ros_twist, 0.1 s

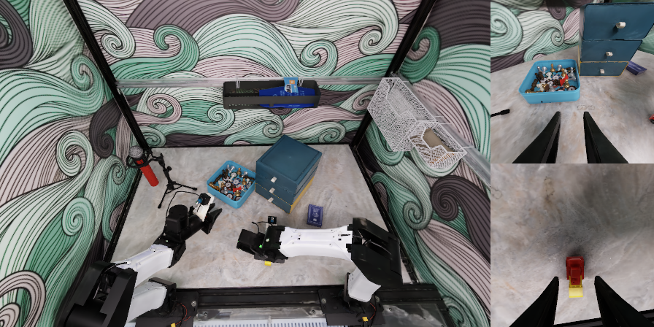R 158 -45 43, 33 -7 -94, -16 -99 2, 51. L 295 152 119, 72 -61 -34, -64 -76 0, 32. Camera -130 38 871, 65 0 -76, -2 -100 -1

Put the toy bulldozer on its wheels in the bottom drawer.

right_twist: {linear: {x: 0.004, y: -0.006, z: -0.008}, angular: {x: 0.03, y: 0.00, z: 0.02}}
right_gripper: {position: 0.051}
left_twist: {linear: {x: 0.000, y: 0.000, z: 0.000}, angular: {x: 0.00, y: 0.00, z: 0.00}}
left_gripper: {position: 0.032}
